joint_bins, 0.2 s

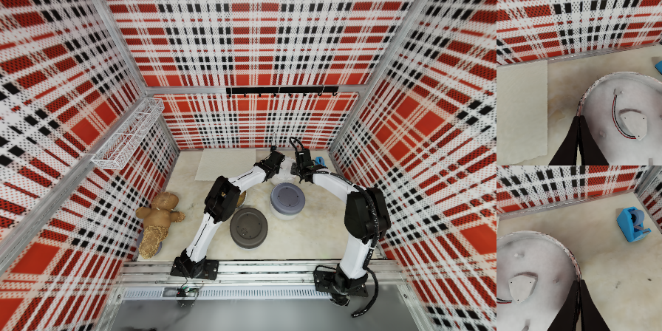R joints 20 115 85 -20 19 21, 511 -180 114, 68 -10 -73, -16 -99 -1, 4. L joints -37 134 109 -18 -22 -19, 534 -20 116, 77 -11 -62, -15 -99 0, 4. Camera -49 62 796, 64 6 -77, 8 -100 -1

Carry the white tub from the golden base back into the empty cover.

128 126 133 121 128 128 0 128 126 132 122 128 128 0
